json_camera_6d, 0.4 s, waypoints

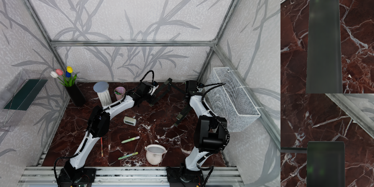R 367 46 913, 47 13 88, 71 53 -46, 25. L 96 17 977, 55 -2 84, 71 55 -45, 25. Camera 885, 0 -64 -77
{"right": {"position": [0.367, 0.046, 0.913], "rotation": [0.520, -0.839, -0.158, 0.715, 0.529, -0.457], "gripper": 0.025}, "left": {"position": [0.096, 0.017, 0.977], "rotation": [0.450, -0.836, -0.315, 0.705, 0.549, -0.449], "gripper": 0.025}}

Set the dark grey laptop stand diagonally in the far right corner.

{"right": {"position": [0.364, 0.061, 0.931], "rotation": [0.531, -0.837, -0.133, 0.719, 0.528, -0.451], "gripper": 0.038}, "left": {"position": [0.095, 0.031, 0.991], "rotation": [0.463, -0.834, -0.300, 0.703, 0.552, -0.449], "gripper": 0.038}}
